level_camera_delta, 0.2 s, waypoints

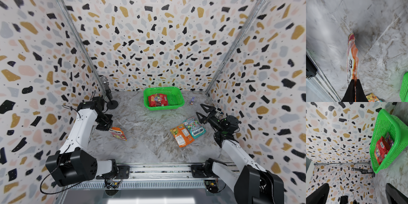R 335 546 392, -52 5 86, 2 100 -4, 85. L -274 611 287, 8 99 6, 15 -7 99, 4. Camera 791, 1 77 64, 100 -2 0

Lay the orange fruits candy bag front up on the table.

R499499500500500501499 L492527522478489510496
